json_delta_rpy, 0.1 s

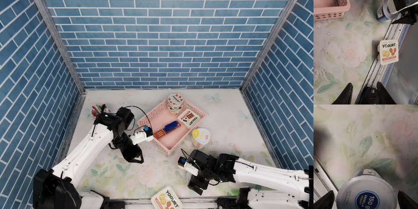R 118 -112 65, 14 22 -96, 86 -50 1, 92. L 168 137 182, -20 -47 -86, -80 -42 42, 39. Camera -115 77 874, 64 -2 -77, -2 -100 1

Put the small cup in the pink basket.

{"right": {"rotation": {"roll": 0.0, "pitch": 0.4, "yaw": 0.0}, "grip": 0.64}}
